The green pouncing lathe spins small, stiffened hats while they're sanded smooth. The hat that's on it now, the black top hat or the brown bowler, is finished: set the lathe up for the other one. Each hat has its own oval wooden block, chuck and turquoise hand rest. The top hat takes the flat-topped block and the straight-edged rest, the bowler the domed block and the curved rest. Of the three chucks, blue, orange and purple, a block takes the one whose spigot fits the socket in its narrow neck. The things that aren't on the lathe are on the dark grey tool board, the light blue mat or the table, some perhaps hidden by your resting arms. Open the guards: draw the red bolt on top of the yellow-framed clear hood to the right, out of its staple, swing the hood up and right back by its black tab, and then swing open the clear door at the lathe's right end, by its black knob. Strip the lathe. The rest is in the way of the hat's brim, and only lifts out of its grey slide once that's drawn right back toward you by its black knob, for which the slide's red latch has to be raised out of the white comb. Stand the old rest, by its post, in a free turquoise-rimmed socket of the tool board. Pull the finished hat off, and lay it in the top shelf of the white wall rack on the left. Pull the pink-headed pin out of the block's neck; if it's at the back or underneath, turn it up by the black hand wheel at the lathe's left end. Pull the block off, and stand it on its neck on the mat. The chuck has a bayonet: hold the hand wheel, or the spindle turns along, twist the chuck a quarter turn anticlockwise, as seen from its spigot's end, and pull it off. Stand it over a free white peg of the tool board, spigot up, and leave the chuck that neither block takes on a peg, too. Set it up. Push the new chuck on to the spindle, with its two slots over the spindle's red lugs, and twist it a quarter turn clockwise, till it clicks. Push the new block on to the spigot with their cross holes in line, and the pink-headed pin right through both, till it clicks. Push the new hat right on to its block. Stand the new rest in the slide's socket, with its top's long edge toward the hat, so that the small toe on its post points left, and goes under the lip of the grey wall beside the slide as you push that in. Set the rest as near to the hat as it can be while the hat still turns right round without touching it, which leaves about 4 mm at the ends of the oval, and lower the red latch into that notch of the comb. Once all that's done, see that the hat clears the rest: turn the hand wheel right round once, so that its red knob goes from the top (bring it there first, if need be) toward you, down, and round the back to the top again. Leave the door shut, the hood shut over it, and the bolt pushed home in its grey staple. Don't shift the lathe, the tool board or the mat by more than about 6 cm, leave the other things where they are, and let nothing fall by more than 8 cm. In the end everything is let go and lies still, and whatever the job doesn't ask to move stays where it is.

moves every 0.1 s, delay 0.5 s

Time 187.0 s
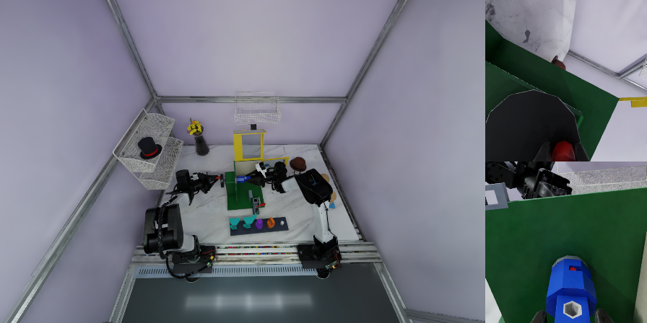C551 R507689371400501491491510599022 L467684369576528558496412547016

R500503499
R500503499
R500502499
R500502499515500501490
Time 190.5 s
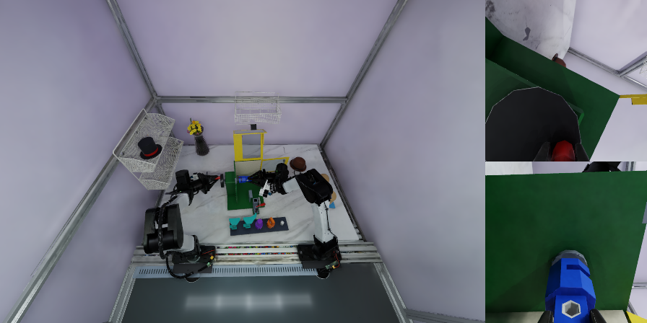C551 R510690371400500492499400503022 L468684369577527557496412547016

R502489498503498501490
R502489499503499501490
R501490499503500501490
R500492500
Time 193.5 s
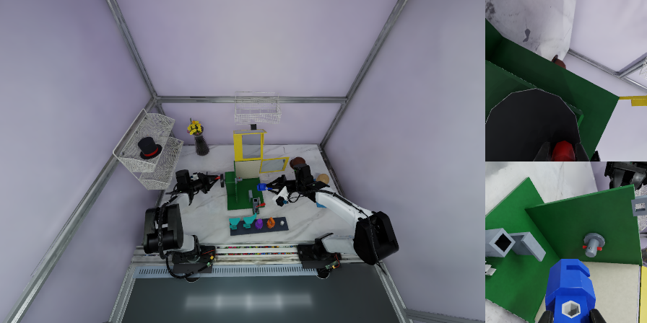C551 R536680349418553520458419541022 L467684369577527558496412547016

R528510469487502474490
R527509469488501475490
R524511470490499475490
R522512471491497475490
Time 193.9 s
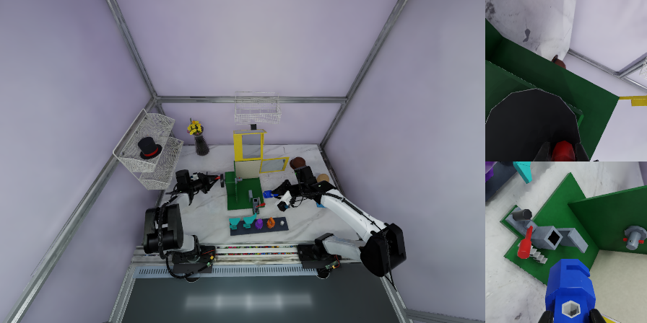C551 R543681341433572518445436553022 L467684369577527558496412547016

R518516472492495474490
R516519474493494473490
R512515483494496480490
R511515486495497481490
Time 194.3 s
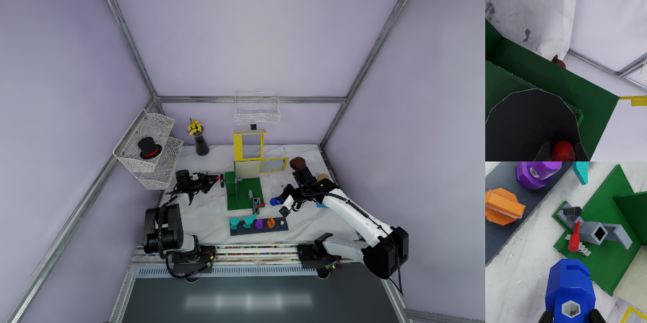C551 R549683333452587512432455558022 L467684369577527558496412547016

R509513488496497483490
R506514486496496483490
R506510490496498487490
R507509491496499488490
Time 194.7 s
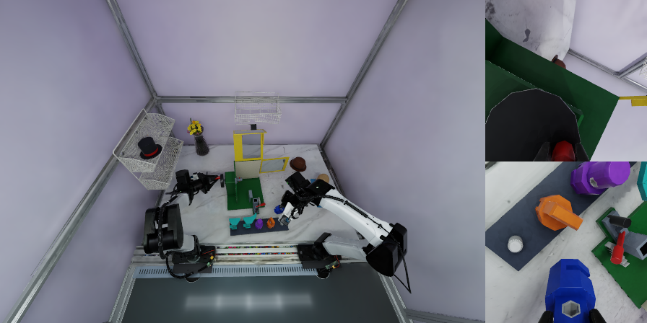C551 R552688324472596505418474552022 L467684369577527558496412547016

R507508492496499489490
R506509490495498488490
R506509490495498488490
R506509490496498488490
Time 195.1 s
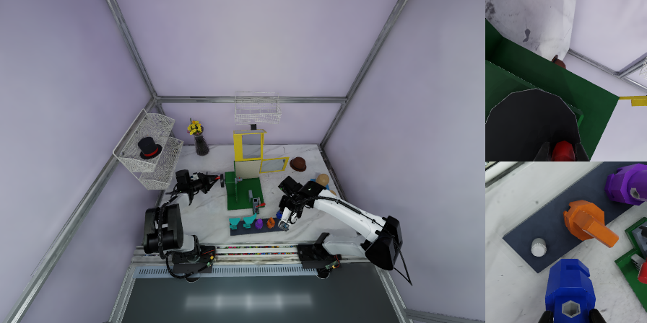C551 R552692321484599503413485547022 L467684369577527558496412547016

R506508490496498489490
R506506491496499491490
R507505493496501492490
R507503494496501493490
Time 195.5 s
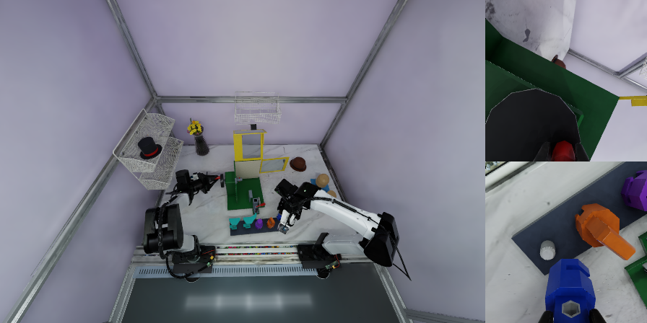C551 R553694320492600502411491544022 L467684369577527558496412547016

R507503494496501494490
R507503494495501494490
R506503494495501494490
R505502495496501495490
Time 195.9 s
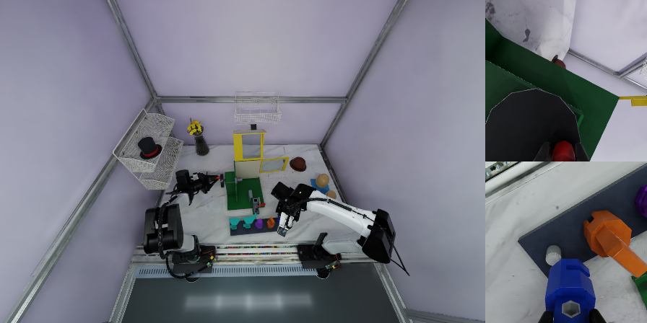C551 R553695319496600502409495541022 L467684369577527558496412547016

R503500497498501497490
R501498499
hold
hold
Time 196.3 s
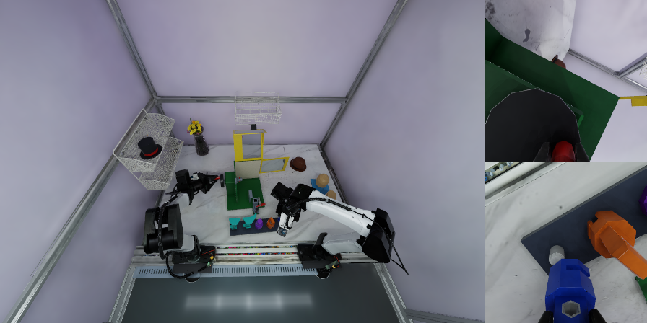C551 R554696318499600500409499542022 L467684369577527558496412547016

hold
hold
R501503500
R502506499501500501490
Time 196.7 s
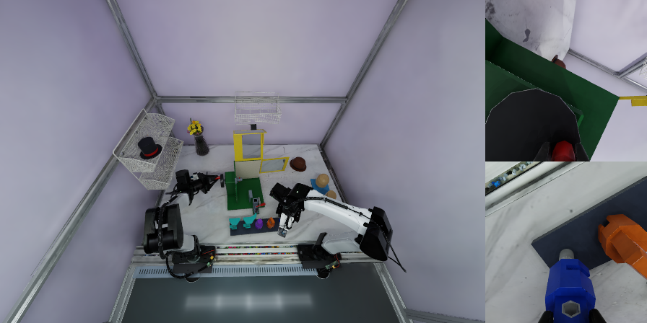C551 R554696317502600499410502543022 L467684369577527558496412547016

R503508499
R502511499
R501511500
R499509501502500503490
R499506501502500503490
R499504501502500503490
R499502501
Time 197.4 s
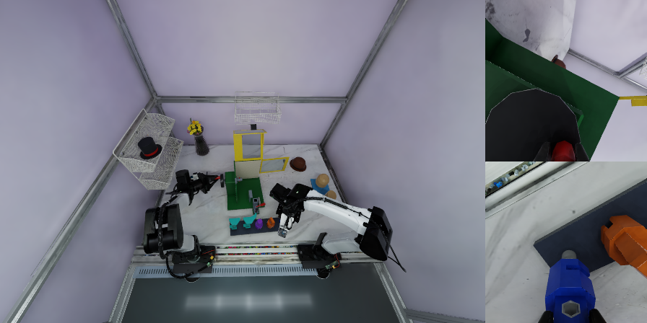C551 R555697317503600498410504543022 L467684369577527558496412547016

R500502501
R500502500
hold
hold
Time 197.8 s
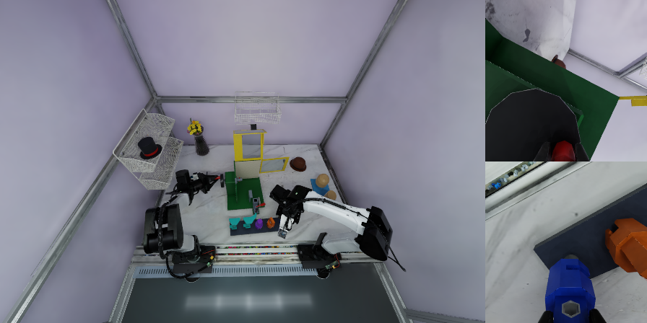C551 R555699317502600498410503543022 L467684369577527558496412547016

hold
hold
hold
hold
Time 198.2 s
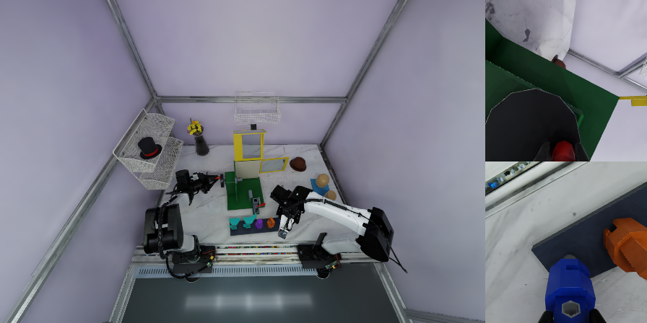C551 R555700317501600499410501543022 L467684369577527558496412547016

R500503500
R500505500
R500507500
R500507500
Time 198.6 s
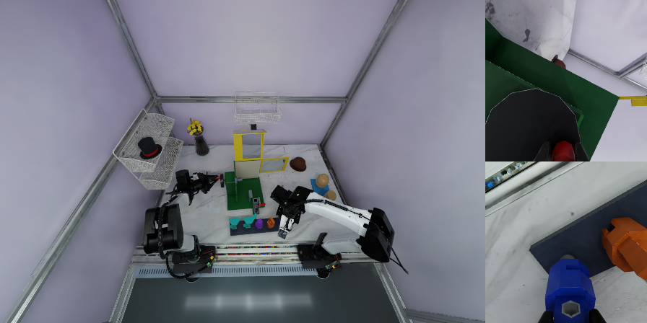C551 R555700317500600500410500543022 L467684369577527558496412547016

R499507500
R499507500
R498505501
R499504501
R499502501
hold
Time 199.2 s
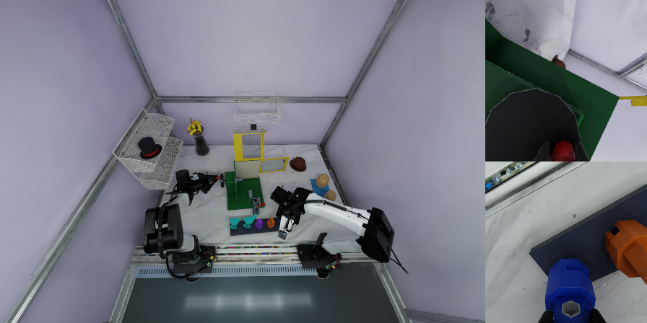C551 R555702316501600500410501543022 L467684369577527558496412547016

hold
hold
hold
hold
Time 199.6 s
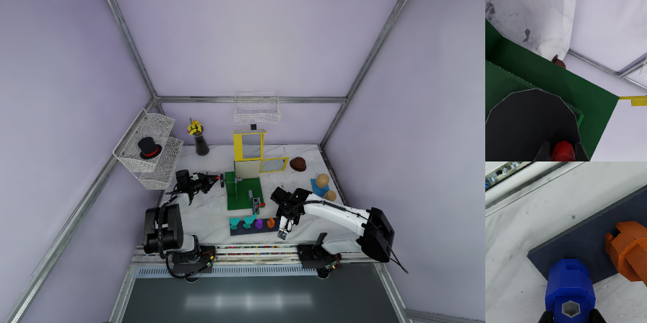C551 R555703317500600500410500543022 L467684369577527558496412547016

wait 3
R499506499
R499511500
R500510500
R499505501
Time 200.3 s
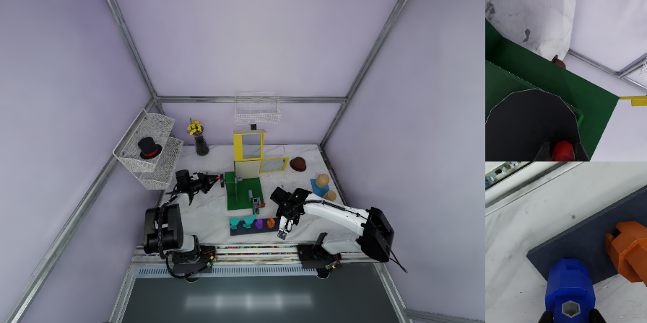C551 R555703317500600500410500543022 L467684369577527558496412547016

R498502501
R498502501
R498502501500500500523
R498502501500500500523
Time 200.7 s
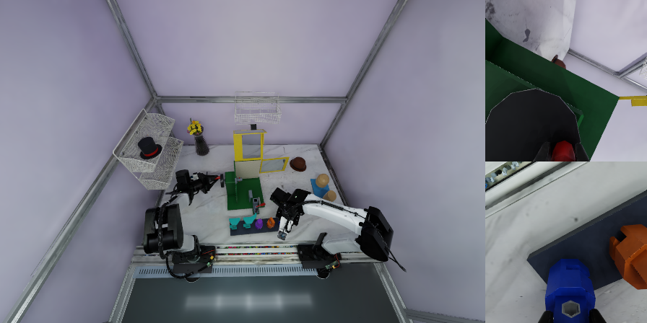C551 R555705316501600499410501543022 L467684369577527558496412547016

R498502501500500500519
hold
hold
hold
hold
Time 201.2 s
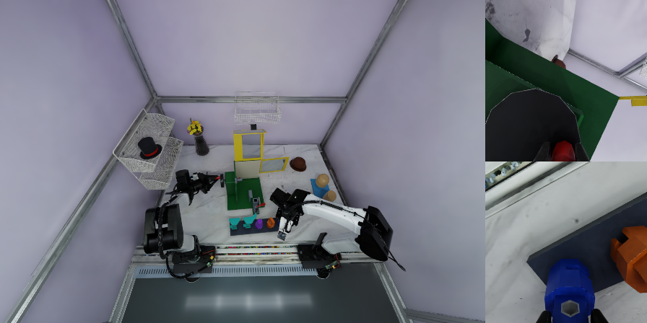C551 R555706317501600499410501543043 L467684369577527558496412547016

hold
hold
hold
R501482499
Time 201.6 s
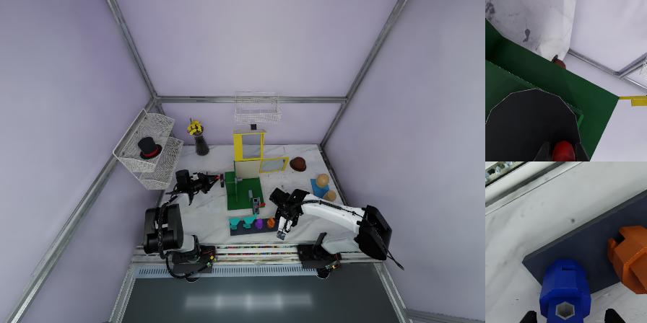C551 R555706317501600499410501543043 L467684369577527558496412547016

R501464499
R497459500500504500500
R495462499501508501500
R493475495499516499500
R490482494499522499500
R486486496499526499506
R484489498499527499506
R484490498500528499506
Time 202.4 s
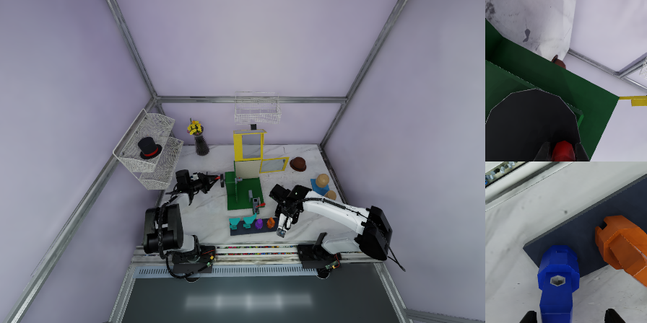C551 R553697318500600500410500545043 L467684369577527558496412547016

R483489499500528500500
R489491499501521500500
R489491500501519500500
R490492500501518500500
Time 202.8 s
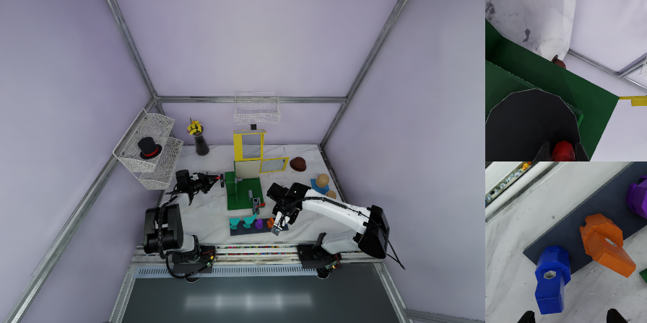C551 R549693317501600499421501561049 L467684369577527558496412547016

R488492501501517500500
R491493501501513500500
R492493501501512500500
R492493501501512500500
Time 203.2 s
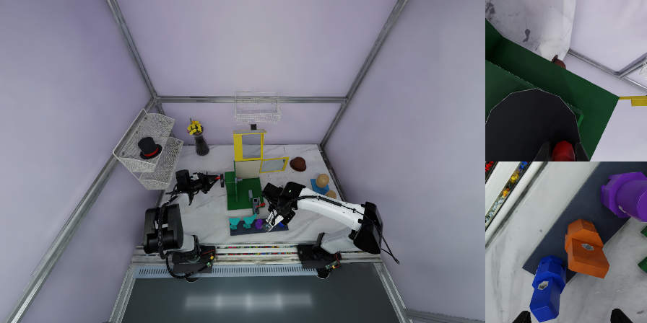C551 R545692316501600498436502576051 L467684369577527558496412547016

R490492501501514501500
R489492502501513501500
R492493501501510501500
R494494501501506501500
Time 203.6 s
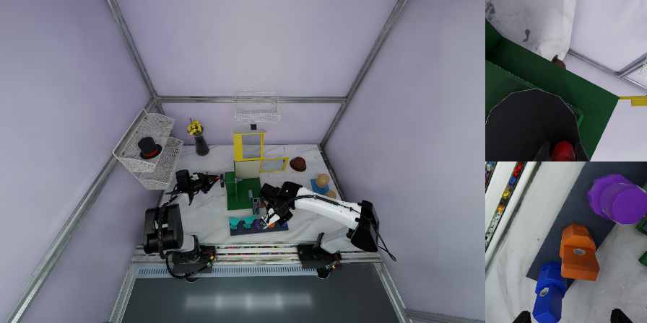C551 R543691316502600498446503584051 L467684369577527558496412547016

R496495501501504501500
R496495501
R496495501
R496495501
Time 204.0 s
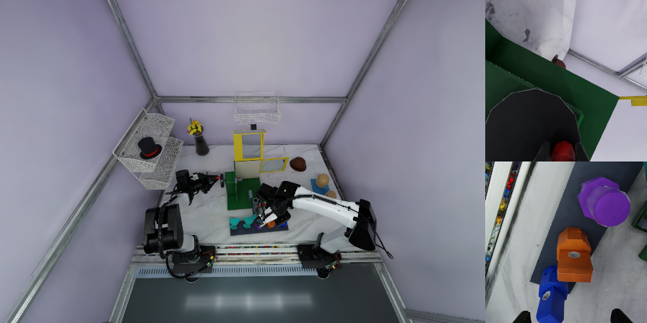C551 R541690316502600498456503590051 L467684369577527558496412547016

R496496501
R498498501
hold
hold
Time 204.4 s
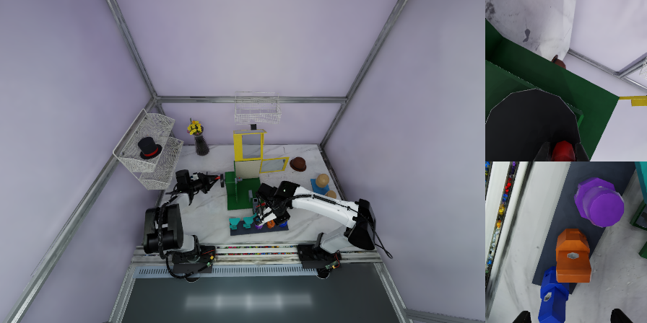C551 R541690316502600498458503591051 L467684369577527558496412547016

hold
R500515501
R499530501500498500500
R499537501
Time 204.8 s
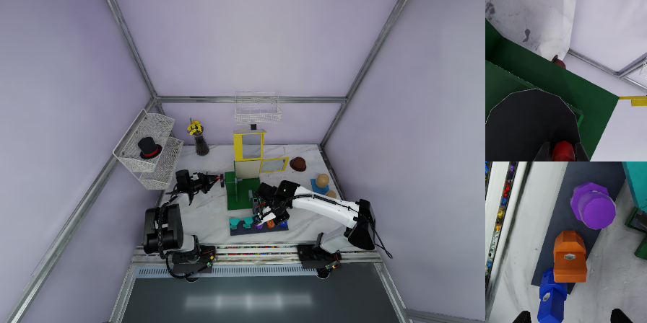C551 R540689316501600499459502591051 L467684369577527558496412547016

R498539502
R494535504502498502500
R494529504502498503500
R494523504502498503500
R495514504502498503500
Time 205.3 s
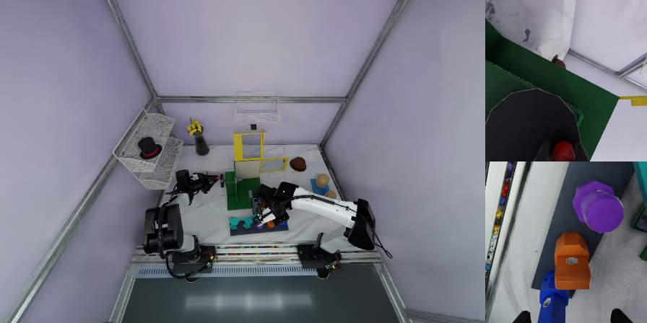C551 R541695315503600497459504591051 L467684369577527558496412547016

R496508503502498502500
R498506502
R500506501
R501505501
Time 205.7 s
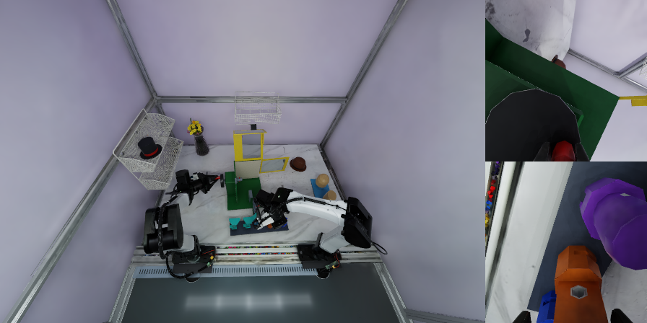C551 R541704315503600497459504591051 L467684369577527558496412547016

R502505500
R502504500
R501503500
R500501501501499501460
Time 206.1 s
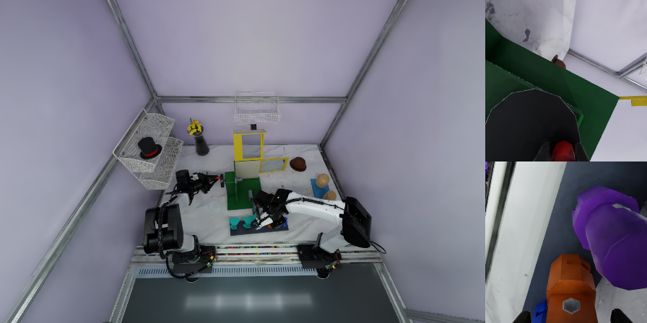C551 R539705316501600498459502591051 L467684369577527558496412547016

R500501501500500501460
R500500500500500500468
R500500500500500500469
R500500500500500500469
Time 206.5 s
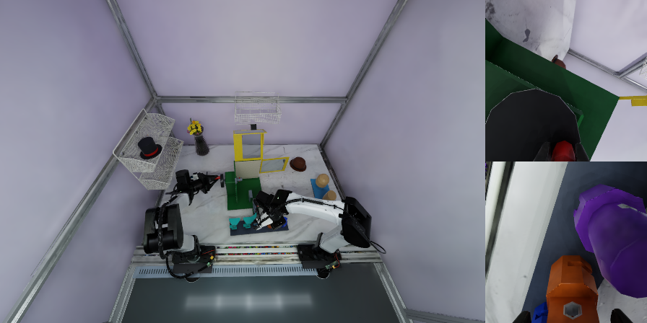C551 R540706316502600499458502591051 L467684369577527558496412547016

hold
hold
hold
hold
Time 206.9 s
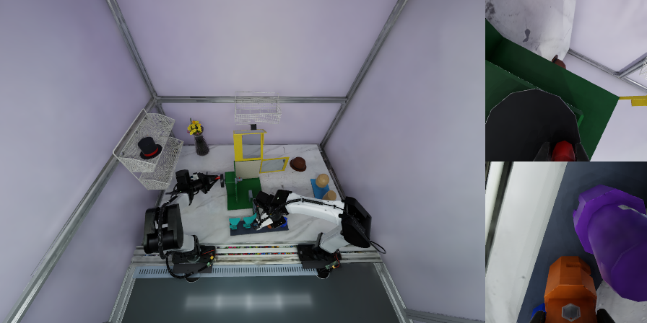C551 R540706316502600499457502590032 L467684369577527558496412547016

hold
R500490500
R500480500
R500470500
R500462500
R501470499
R502479499
R504487498
R503489498
R501489499
